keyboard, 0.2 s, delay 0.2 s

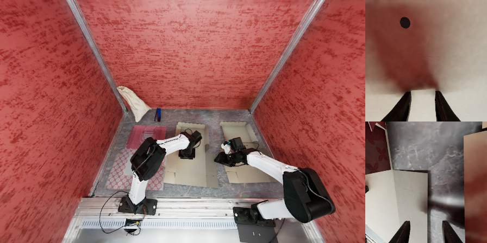R 239 769 297, -46 87 18, 87 48 -10, 40. L 35 784 327, 3 100 1, 100 -2 -8, 30. Camera 800, 1 77 63, 100 -1 0

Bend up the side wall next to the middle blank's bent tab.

R> a2 f4 L> s1 x1
